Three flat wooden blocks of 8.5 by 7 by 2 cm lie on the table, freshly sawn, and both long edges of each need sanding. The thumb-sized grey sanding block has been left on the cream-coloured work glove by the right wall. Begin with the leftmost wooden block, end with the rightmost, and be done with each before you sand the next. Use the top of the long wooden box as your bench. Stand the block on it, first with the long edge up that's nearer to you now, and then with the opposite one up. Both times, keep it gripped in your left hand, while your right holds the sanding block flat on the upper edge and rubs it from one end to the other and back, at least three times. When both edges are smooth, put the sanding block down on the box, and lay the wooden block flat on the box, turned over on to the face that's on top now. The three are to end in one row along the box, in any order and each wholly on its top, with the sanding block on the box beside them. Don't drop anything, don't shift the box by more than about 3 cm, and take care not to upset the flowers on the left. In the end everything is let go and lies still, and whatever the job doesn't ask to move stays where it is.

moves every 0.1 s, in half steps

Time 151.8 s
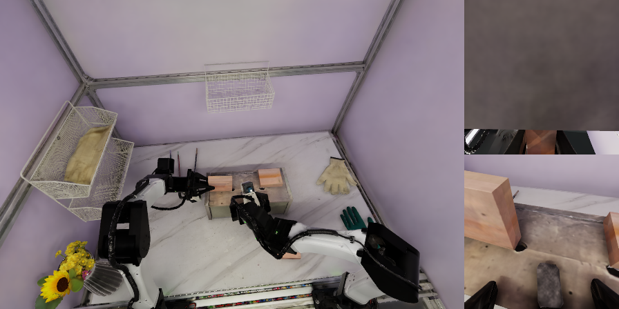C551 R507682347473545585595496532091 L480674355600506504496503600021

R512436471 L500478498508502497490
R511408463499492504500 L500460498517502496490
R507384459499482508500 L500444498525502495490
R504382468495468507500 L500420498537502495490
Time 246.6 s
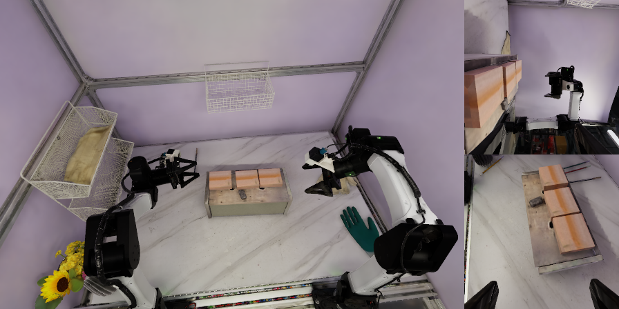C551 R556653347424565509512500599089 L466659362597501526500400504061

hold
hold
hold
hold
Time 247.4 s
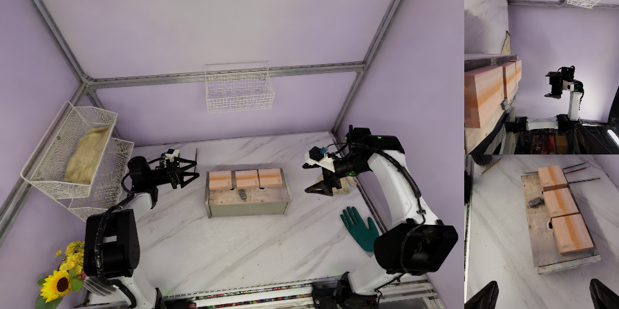C551 R556653347424565509512499599089 L466659362597501526500400504061

hold
hold
hold
hold
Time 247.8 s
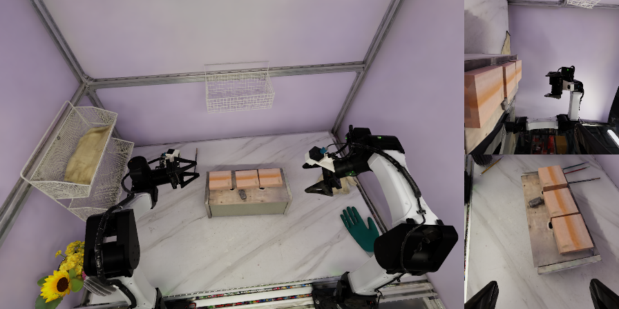C551 R556653347424565509512499599089 L466659362597501526500400504061

done
